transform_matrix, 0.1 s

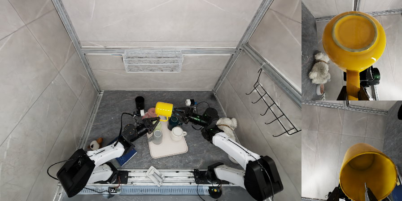R 294 -81 297, 40 92 3, 12 -2 -99, 35. L 257 23 265, 54 -83 11, -14 4 99, 15. Camera -116 68 891, 64 0 -77, 0 -100 0
right matrix: 0.908 0.121 0.401 0.294 -0.402 -0.018 0.915 -0.081 0.118 -0.993 0.032 0.297; gripper: 0.035
left matrix: 0.827 -0.140 0.545 0.257 0.554 0.038 -0.831 0.023 0.096 0.989 0.110 0.265; gripper: 0.015

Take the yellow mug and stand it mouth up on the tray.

right matrix: 0.898 0.172 0.406 0.304 -0.412 0.001 0.911 -0.067 0.156 -0.985 0.072 0.313; gripper: 0.034
left matrix: 0.827 -0.136 0.545 0.257 0.554 0.035 -0.832 0.023 0.095 0.990 0.104 0.265; gripper: 0.000
